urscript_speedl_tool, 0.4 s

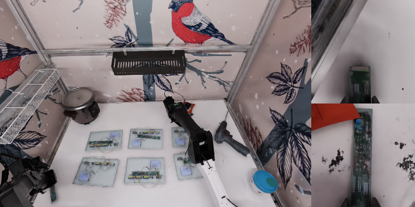R 162 793 619, 40 84 38, 69 0 -73, 21. L -519 781 250, -20 92 35, 86 0 51, 21. Camera 807, -1 71 70, 100 1 0

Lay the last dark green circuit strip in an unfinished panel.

speedl(in_tool([0.003, 0.015, -0.011, -0.06, -0.01, 0.18]), a=5) # right
rq_move(255) # right
speedl(in_tool([0.049, -0.001, -0.100, -0.01, 0.01, 0.00]), a=5) # left
rq_move(254) # left
